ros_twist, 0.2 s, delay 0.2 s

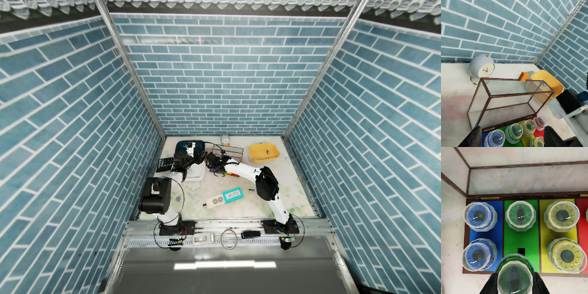R 369 48 87, 53 -5 -85, -18 -98 -6, 30. L 417 164 193, 68 -73 -11, -60 -63 49, 55. Camera -107 61 891, 63 -1 -77, -1 -100 1

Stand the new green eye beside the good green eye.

right_twist: {linear: {x: -0.001, y: 0.001, z: -0.003}, angular: {x: 0.01, y: -0.01, z: 0.00}}
right_gripper: {position: 0.019}
left_twist: {linear: {x: 0.000, y: 0.000, z: 0.002}, angular: {x: 0.00, y: 0.00, z: 0.00}}
left_gripper: {position: 0.056}
